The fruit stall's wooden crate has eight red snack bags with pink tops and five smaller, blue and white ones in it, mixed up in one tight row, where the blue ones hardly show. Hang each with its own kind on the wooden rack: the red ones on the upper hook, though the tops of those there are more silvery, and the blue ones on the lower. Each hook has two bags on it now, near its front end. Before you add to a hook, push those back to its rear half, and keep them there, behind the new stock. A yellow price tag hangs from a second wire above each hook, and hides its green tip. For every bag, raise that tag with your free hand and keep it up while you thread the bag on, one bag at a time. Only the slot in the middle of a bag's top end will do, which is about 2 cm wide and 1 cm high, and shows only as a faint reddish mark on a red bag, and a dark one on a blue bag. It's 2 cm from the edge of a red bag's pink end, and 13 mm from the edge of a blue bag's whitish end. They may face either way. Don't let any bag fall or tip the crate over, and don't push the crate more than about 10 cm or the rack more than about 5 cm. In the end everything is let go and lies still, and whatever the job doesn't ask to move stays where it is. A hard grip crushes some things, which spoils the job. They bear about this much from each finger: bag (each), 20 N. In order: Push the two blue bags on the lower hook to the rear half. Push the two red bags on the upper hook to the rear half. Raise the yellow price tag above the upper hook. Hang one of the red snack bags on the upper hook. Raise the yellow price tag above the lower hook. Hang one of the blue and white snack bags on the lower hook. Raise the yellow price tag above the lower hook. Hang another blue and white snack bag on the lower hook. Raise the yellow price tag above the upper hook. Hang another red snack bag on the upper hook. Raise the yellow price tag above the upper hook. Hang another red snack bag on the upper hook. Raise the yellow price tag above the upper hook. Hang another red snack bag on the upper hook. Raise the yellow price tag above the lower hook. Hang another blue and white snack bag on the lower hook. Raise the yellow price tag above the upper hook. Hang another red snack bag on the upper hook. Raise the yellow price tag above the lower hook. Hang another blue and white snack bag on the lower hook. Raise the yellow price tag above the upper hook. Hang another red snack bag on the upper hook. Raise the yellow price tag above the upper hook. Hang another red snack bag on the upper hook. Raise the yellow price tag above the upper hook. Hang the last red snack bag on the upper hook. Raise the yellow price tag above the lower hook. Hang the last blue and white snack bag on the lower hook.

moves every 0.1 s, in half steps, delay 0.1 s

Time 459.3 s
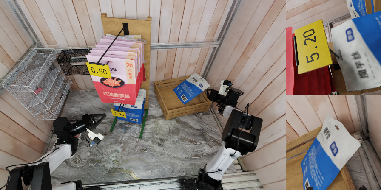C547 R611669416489533594593537498050 L448648356587497549485593532002

R525558517491500499500
R516552516490500501500
R510544518490500501500
R507542520490500501500
